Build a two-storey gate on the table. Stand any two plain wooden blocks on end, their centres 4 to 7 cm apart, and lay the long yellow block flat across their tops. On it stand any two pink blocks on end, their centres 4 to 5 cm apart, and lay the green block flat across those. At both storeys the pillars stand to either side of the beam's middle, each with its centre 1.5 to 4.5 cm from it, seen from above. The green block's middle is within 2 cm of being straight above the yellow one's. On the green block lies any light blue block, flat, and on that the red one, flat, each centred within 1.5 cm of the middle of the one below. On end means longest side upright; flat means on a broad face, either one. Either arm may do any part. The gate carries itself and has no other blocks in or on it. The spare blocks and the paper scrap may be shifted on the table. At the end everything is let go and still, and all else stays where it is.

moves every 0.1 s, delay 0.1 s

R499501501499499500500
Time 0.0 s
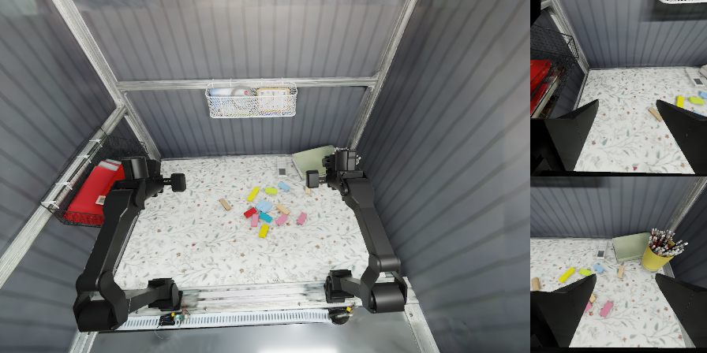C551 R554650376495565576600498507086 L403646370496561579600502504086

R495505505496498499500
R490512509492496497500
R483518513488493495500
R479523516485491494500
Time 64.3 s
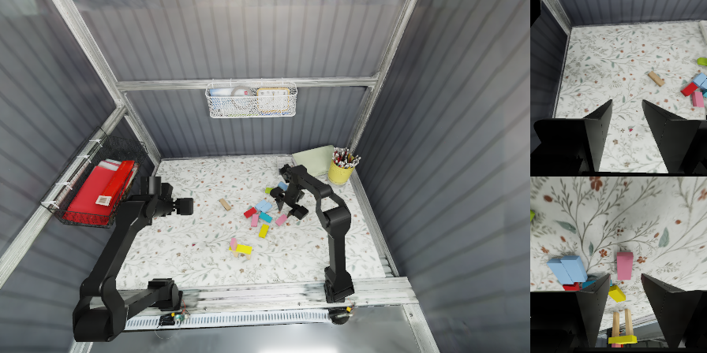C551 R516709364478595479570500428045 L407671355500582558600500500044

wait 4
R500506500
R500513500
R499511498
R500509500
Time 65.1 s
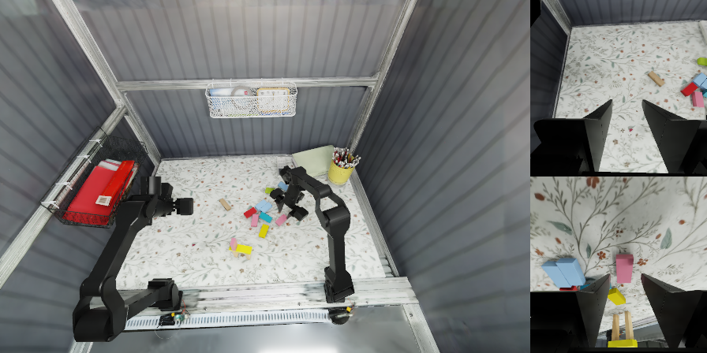C551 R516713364478595479570500428045 L407671355500582558600500500044

R500512500
R500513500
R500510500
R500508500
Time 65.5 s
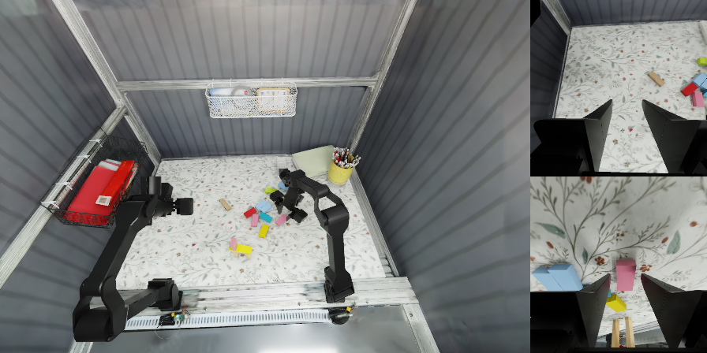C551 R516717364478595479570500428045 L407671355500582558600500500044

R499508499
R500505500
R500503500
R500501499500500500475
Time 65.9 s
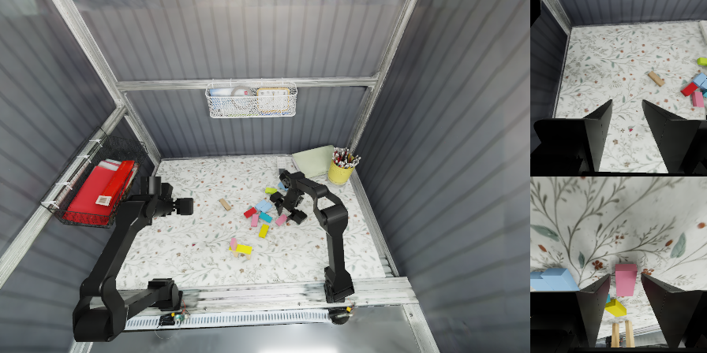C551 R516719364478595479570500428045 L407671355500582558600500500044

R500501499500499500475
R500500500500499500489
R500500499500500500495
R500500500500500500494
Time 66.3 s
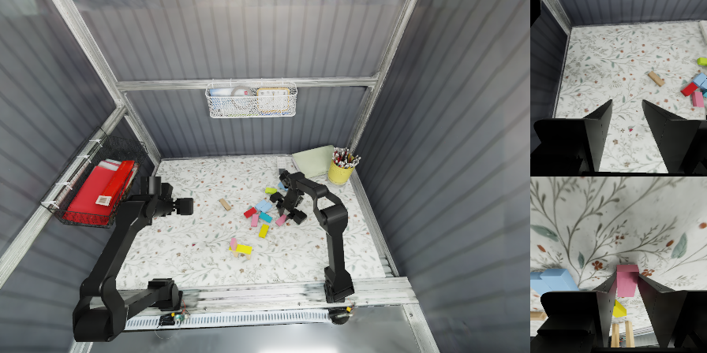C551 R516719364478595479570500428025 L407671355500582558600500500044

R500500500500500500494
R499485500501499500505
R500470498502498500500
R496469495507493503500
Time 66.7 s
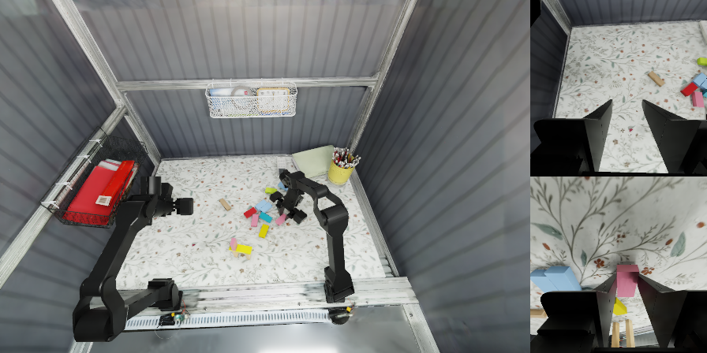C551 R516714364478595480570501429025 L407671355500582558600500500044

R493478493511489505500
R491486492513487505500
R491488491513487505500
R491489491513487505500
